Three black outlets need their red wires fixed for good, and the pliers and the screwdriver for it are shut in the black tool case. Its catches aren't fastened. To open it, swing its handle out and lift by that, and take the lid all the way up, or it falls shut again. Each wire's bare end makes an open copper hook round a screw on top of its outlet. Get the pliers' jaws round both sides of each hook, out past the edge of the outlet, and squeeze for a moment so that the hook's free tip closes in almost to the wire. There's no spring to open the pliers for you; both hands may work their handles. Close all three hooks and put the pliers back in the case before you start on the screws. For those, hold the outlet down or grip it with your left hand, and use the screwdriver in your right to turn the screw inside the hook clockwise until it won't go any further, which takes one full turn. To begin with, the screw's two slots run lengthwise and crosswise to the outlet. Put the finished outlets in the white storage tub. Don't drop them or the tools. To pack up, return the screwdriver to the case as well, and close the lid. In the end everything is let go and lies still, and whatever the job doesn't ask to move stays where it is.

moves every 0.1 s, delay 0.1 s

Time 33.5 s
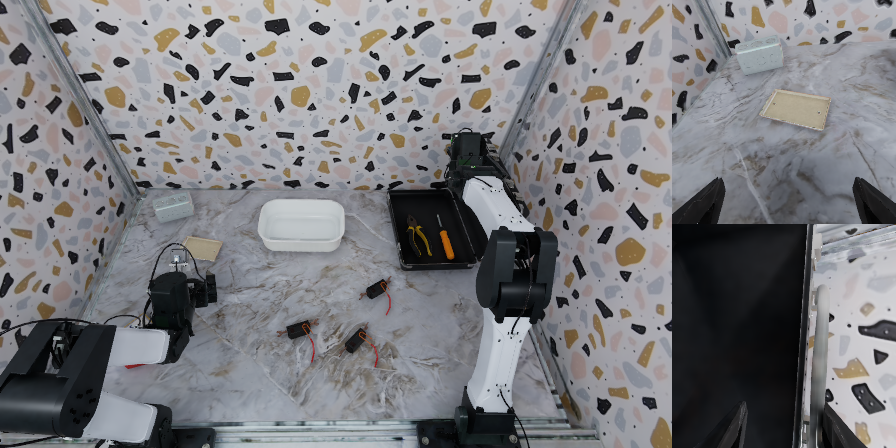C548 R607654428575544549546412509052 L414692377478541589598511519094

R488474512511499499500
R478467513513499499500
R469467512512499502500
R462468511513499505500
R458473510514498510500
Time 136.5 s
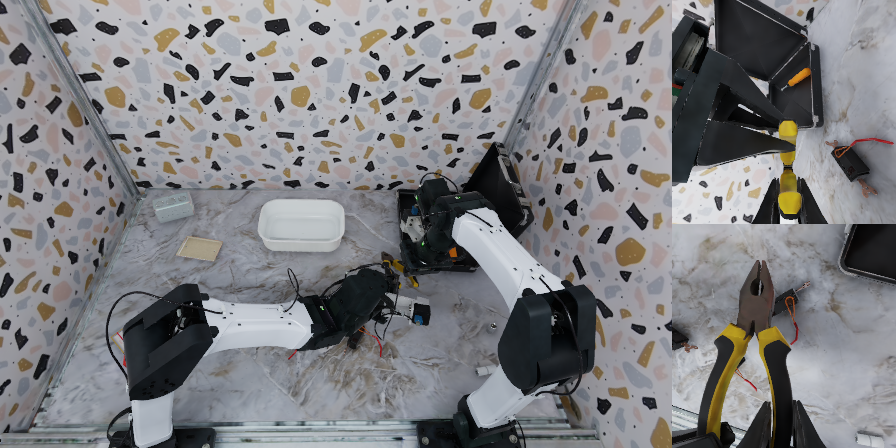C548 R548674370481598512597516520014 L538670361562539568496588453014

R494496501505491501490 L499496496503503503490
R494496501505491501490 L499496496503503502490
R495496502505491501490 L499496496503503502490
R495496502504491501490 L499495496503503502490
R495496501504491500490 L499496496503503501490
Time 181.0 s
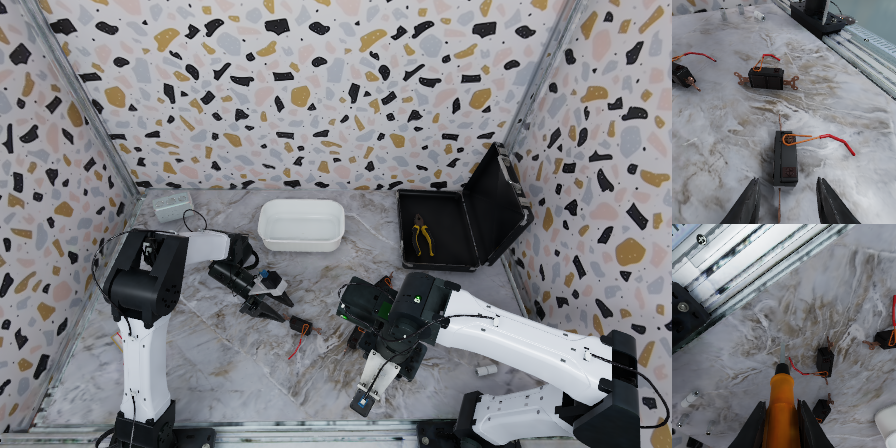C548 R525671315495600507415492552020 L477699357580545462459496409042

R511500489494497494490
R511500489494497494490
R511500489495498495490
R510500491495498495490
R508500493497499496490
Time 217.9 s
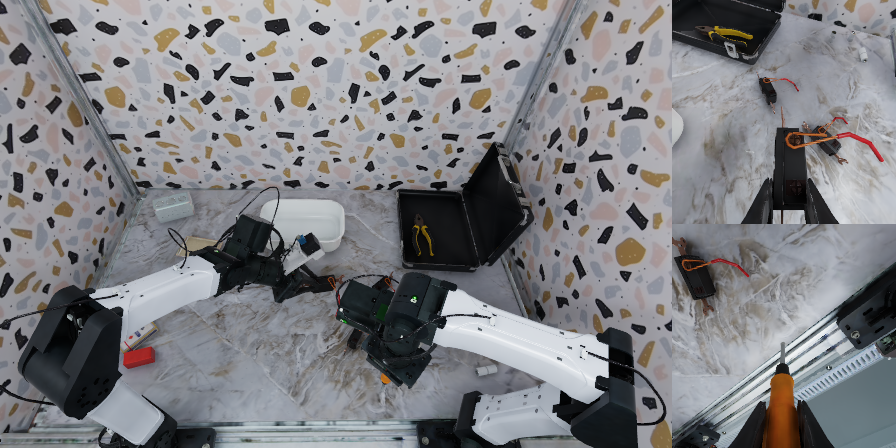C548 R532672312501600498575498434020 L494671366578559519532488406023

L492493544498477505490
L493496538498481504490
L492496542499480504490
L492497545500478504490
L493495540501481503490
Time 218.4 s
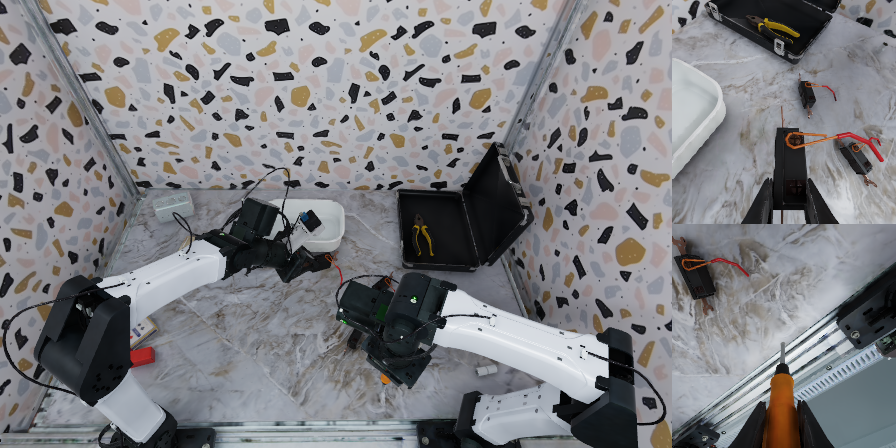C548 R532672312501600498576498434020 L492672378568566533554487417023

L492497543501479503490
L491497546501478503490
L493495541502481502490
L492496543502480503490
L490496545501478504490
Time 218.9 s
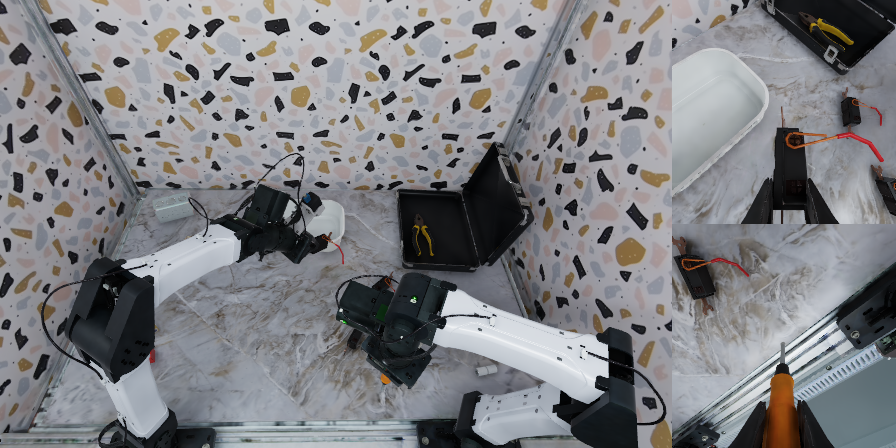C548 R532672312501600498576498434020 L490674391555571545572488431023

L493494540502481503490
L492496542501479504490
L490498543500478504490
L492497537501481503490
L491499535501481504490
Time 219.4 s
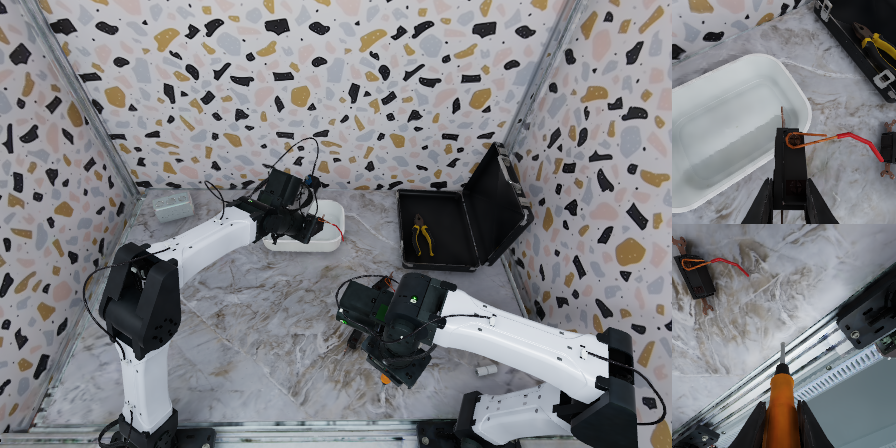C548 R532672312501600498576498434020 L489674406539574555586492450023

L490500531500482504490
L492497534501482504490
L493497525502486503490
L492499520501488503490
L492498518501489503490
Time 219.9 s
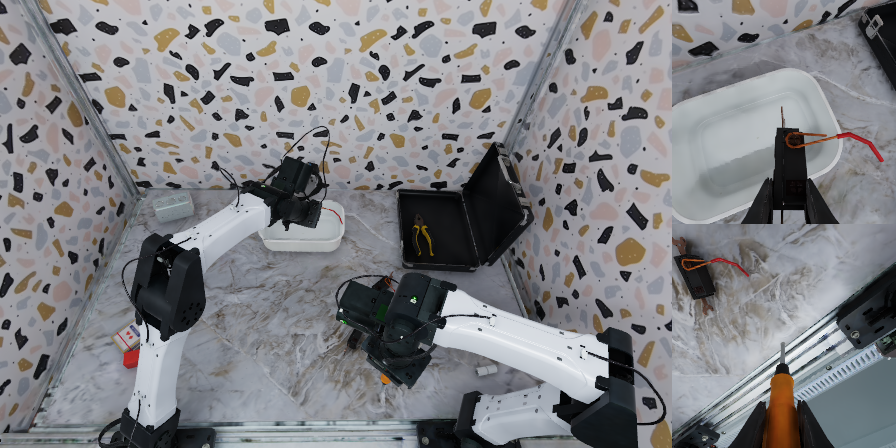C548 R532672312501600498575498434020 L487675415526577558594495466023

L494497520502490502490
L495498518502491502490
L495499515502492503490
L495498515502493502490
L495498515502493502490
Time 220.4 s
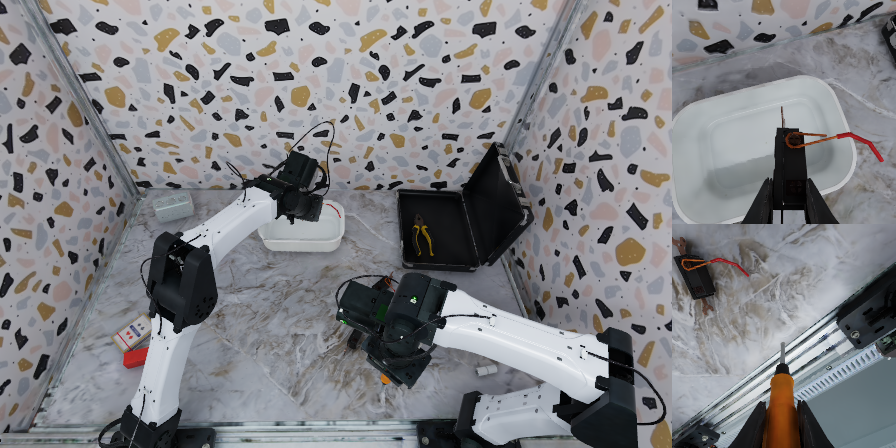C548 R532672312501600498575498434020 L487675420519578560596496474023

L495498515502493502490
L497498512503494502490
L496498508503495502490
L496498506503497502490
L497497507503497501490
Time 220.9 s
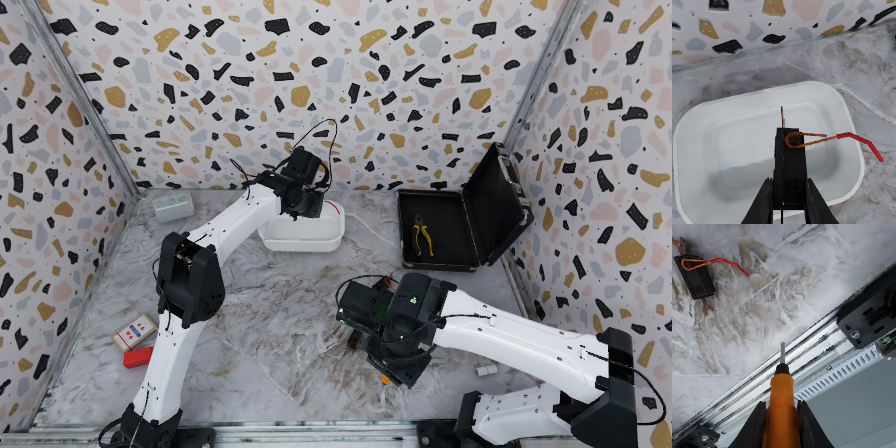C548 R532672312501600498575498434020 L486676422515579560598498478023

L498496507503498501490
L498496507503498500490
L498496507503498500490
L499497505
L501498504
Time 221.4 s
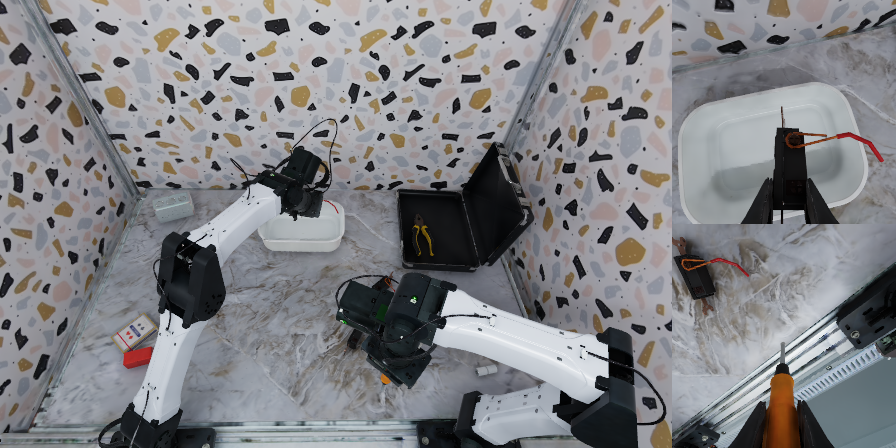C548 R532672312501600498575498434020 L485675423514578561598499480023

L502497504
L502498503
L501498502
hold
hold
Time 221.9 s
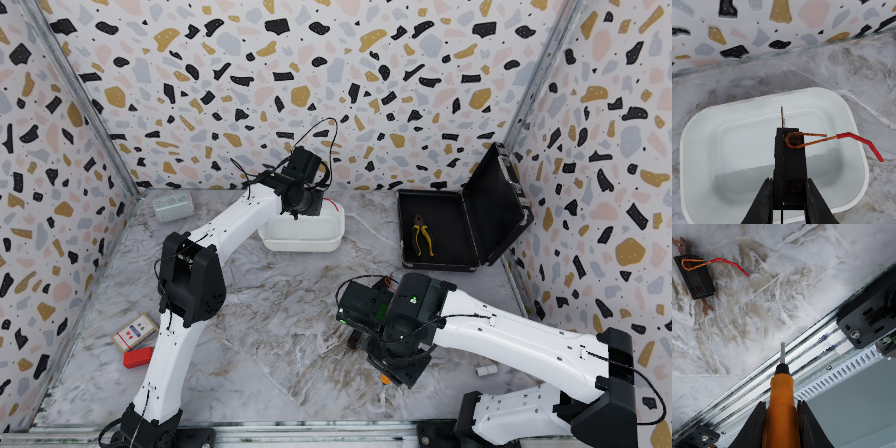C548 R532672312501600498575498434020 L486675424514577562598499480023

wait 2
L501515503498501501490
L502530507496502501490
L502532507495502501490
L503539505494503501490
L501535504495503501490
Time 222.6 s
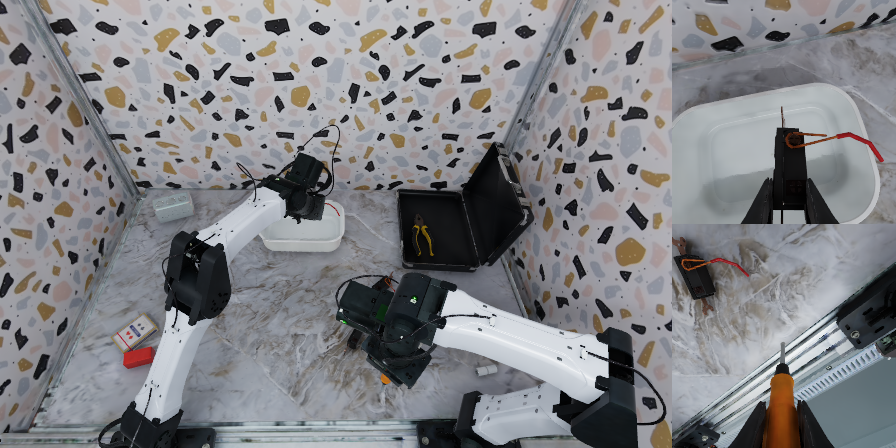C548 R532672312501600498575498434020 L487685425513580558598499480023

L500523504497502500490
L499523503497502500490
L498524501496502500490
L498526500496502501490
L498526498496502501490
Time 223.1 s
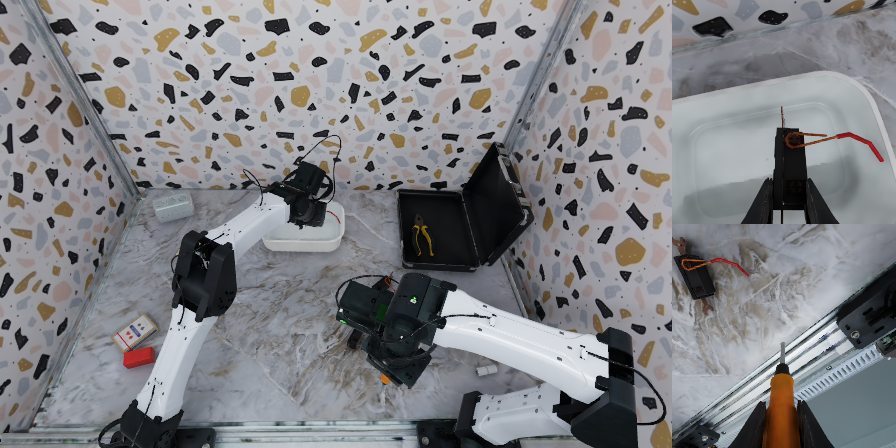C548 R532672312501600498575498434020 L487691427513581557598498479023

L497523497496502501490
L497521497496502501490
L497519497497502501490
L497520497497502501490
L497521496496502501490
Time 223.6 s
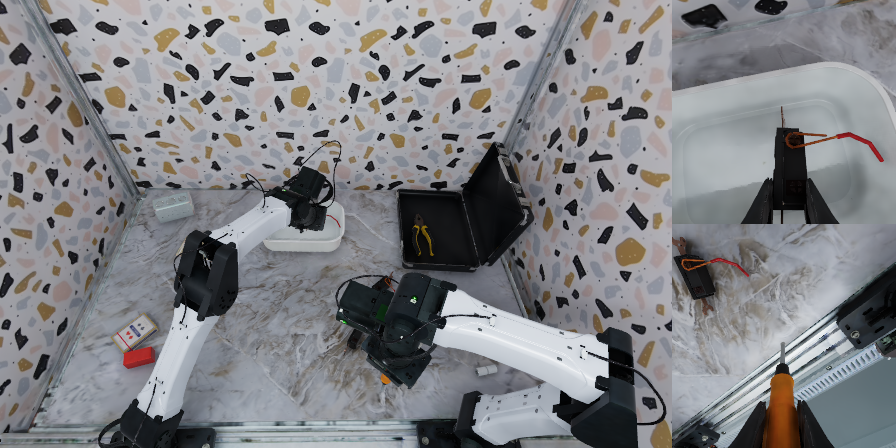C548 R532672312501600498575498434020 L487696427513582556598498479023

L497520497496502501490
L497518498497502501490
L496516497497502501490
L496514496497502501490
L496512496497502501490
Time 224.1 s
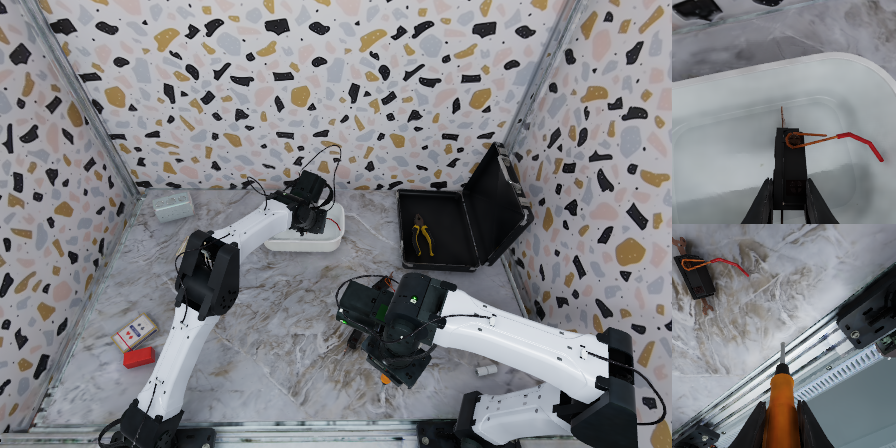C548 R532672312501600498575498434020 L488698427513582556598498479023

L496511496497502501490
L497510496497502501490
L497508497497501501490
L498505498
L499504498
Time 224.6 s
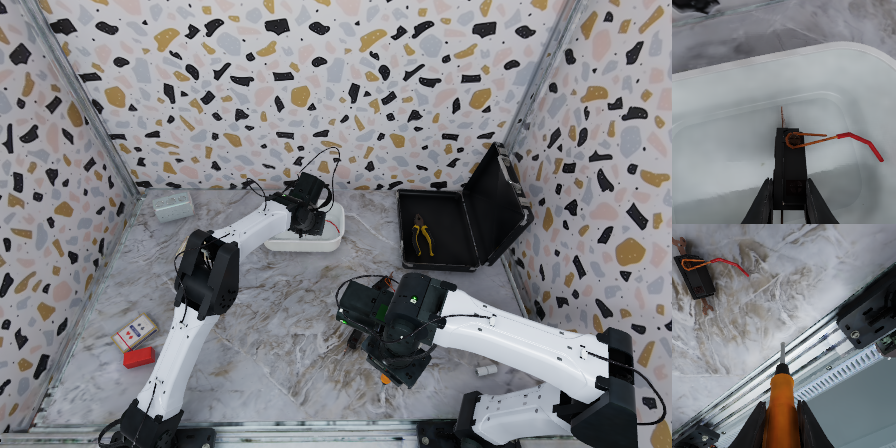C548 R532672312501600498575498434020 L487700426514583555598498478023

L499504498
L499503498
L499503498
L499503498
L499503498
L499503498
L499503498
L499503498
L499503498
L499503498
R500500500500479500490 L499503498499500501520
R500500500500458500490 L499502498499500501520
R500500500500440500490 L499502498499500501517
R500500500500430500490 L501497501
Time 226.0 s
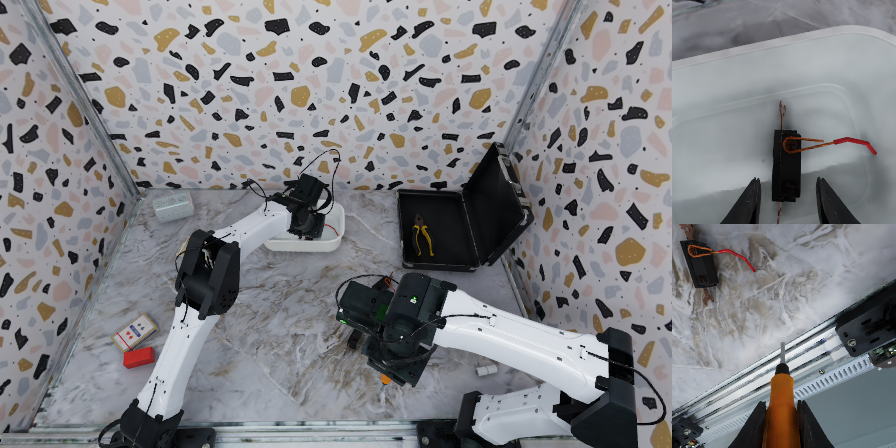C548 R532672312502600499590498457020 L486703425512585551598499478041

R500500500500425500490 L503477505505500497500
R500500500500423500490 L504462506508500496500
R500500500500425500490 L503448504509500496500
R500500500500429500490 L502433502510500496500
R500500500500441500490 L502428501511500495500
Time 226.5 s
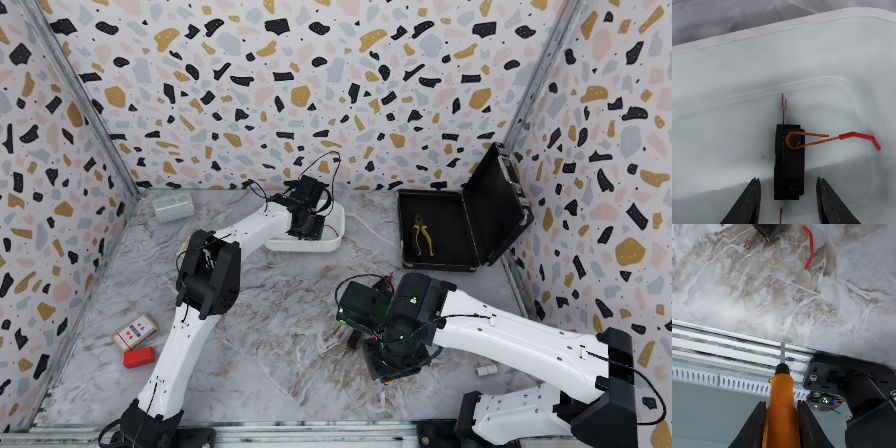C548 R531672314503600500591497540020 L486702424512585551598499478042

R500500500500441500490 L503420498512500495500
R500500500500438500490 L503419493512500496500
R500500500500448500490 L503432492510500497500
R500499500500443500490 L502439485510500498500
R500499500500437500490 L505444477510501498500
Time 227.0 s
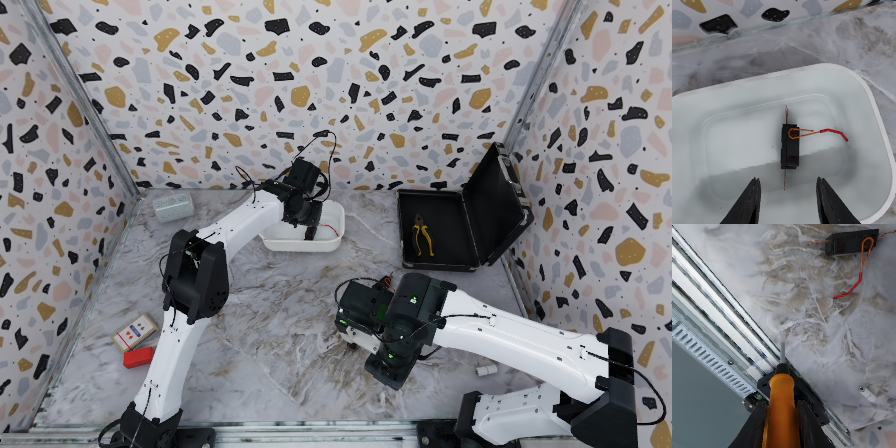C548 R529672314502600501548498588020 L485684423514581557598498478042

R500500500500429500490 L509455465511502498500
R500500500499426500490 L514462460512502496500
R500500500499444500490 L512467474512501495500
R500500500499448500490 L514472478513501494500
R500499500499448500490 L513476477514500493500
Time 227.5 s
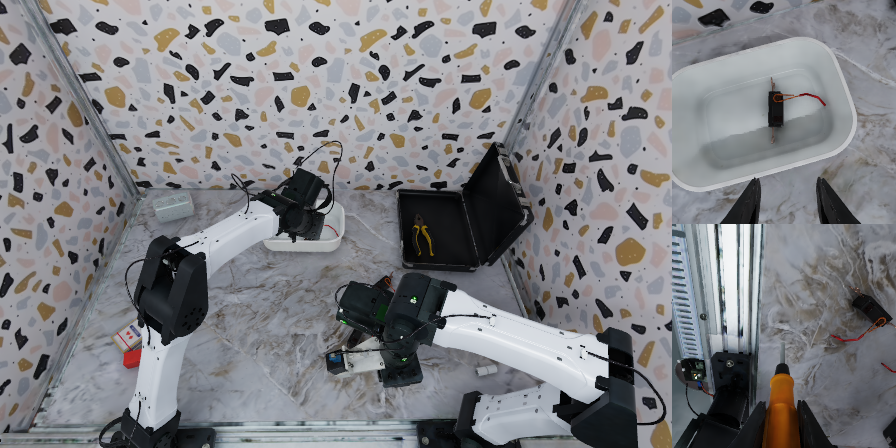C548 R528672314502600503476498597020 L488679408517579558596500472042

R500499500499450500490 L511480472513499494500
R500500500499449500490 L515476470515500492500
R500499500499449500490 L519473470516500491500
R500500500499448500490 L517475468516500491500
R500500499499462500490 L516476468515500491500
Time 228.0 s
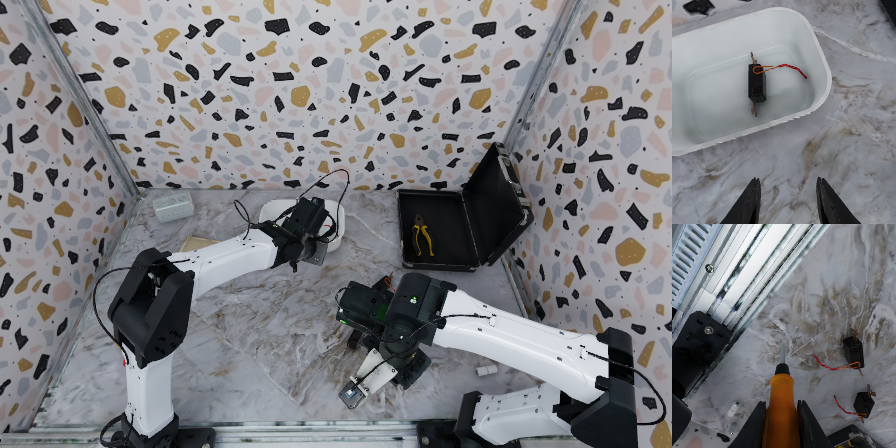C548 R527672313500600503425498567020 L491684391519576562595502468042

R500500499499476501490 L515478468515499490500
R500500499499487501490 L515479468515499490500
R500500499499492501490 L511476480513498491500
R500500499499495500490 L512476480513498490500
R500500499499497500490 L512478477513498490500
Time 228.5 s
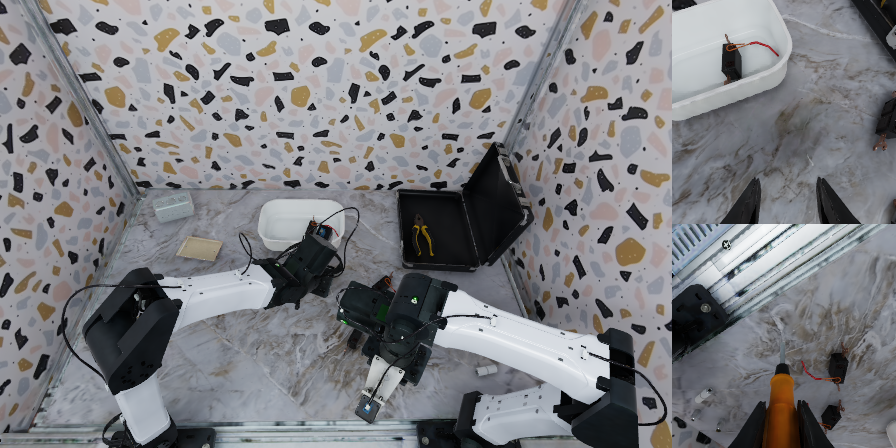C548 R527672312500600503414498551020 L496686377524571566593502464042

L511483467513498491500
L511481475511499491500
L511480477511498490500
L510481475511498490500
L509484468512498490500
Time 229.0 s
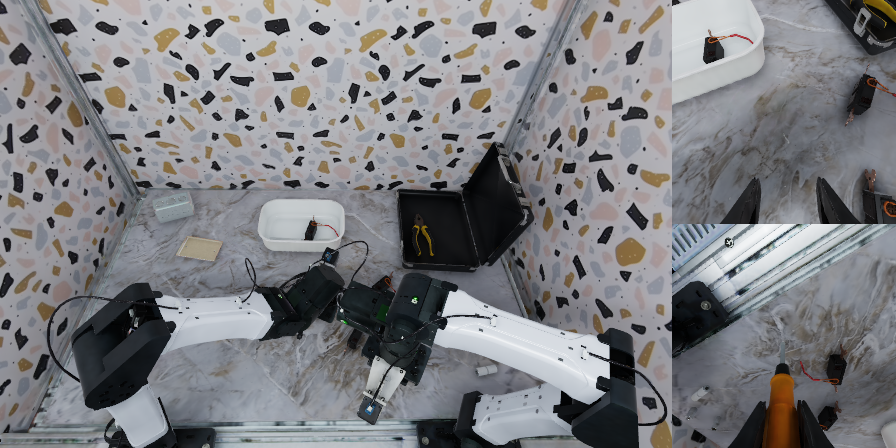C548 R527672312500600503413498549020 L499688365527566570592503462042

L509483475510498491500
L510482476510498490500
L510482474510497489500
L509486466511498489500
L508485474509498490500
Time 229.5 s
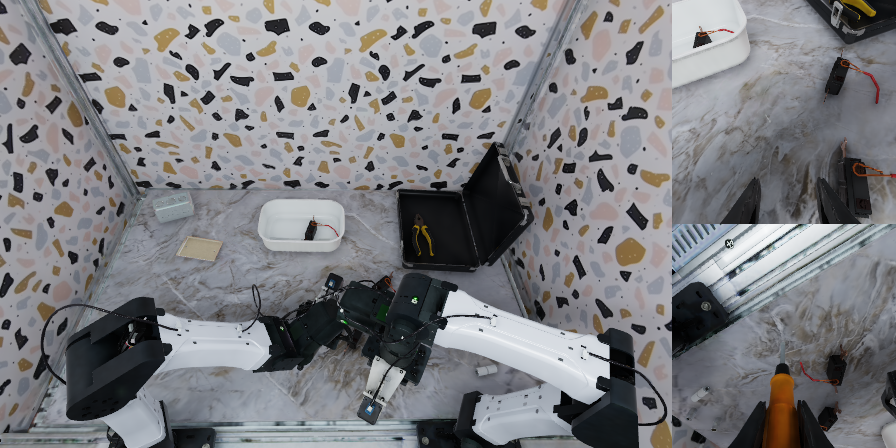C548 R527672312499600503413498549020 L503691350532561573590504457042

L508485476509497489500
L508486475509497489500
L507490473509497490500
L509496472508498491500
L508499481507497491500
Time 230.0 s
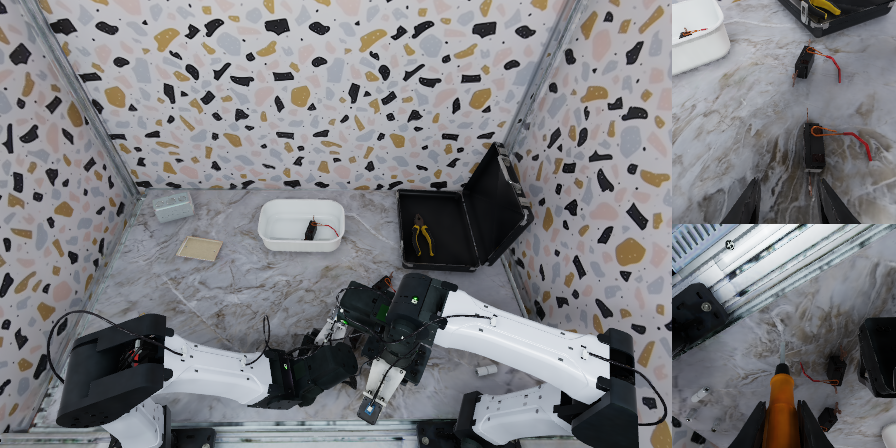C548 R527672312499600502413498549020 L507692337537554575588504454042

L506503486507496492500
L503501491505496493500
L502500498504496493500
L502498504504496493500
L502501505504497494500
